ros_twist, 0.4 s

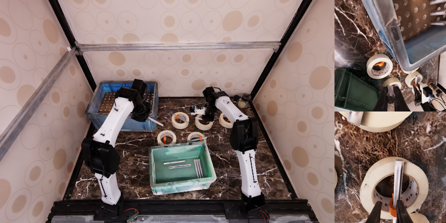R 495 -180 66, 16 8 -98, 96 -24 14, 19. L 397 173 220, 29 -20 -94, 86 -37 35, 11. Camera -126 66 886, 64 0 -77, -1 -100 0

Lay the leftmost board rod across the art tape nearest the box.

right_twist: {linear: {x: 0.000, y: 0.001, z: -0.002}, angular: {x: 0.00, y: 0.00, z: 0.01}}
right_gripper: {position: 0.020}
left_twist: {linear: {x: -0.023, y: -0.066, z: -0.117}, angular: {x: -0.23, y: 0.29, z: 0.30}}
left_gripper: {position: 0.000}
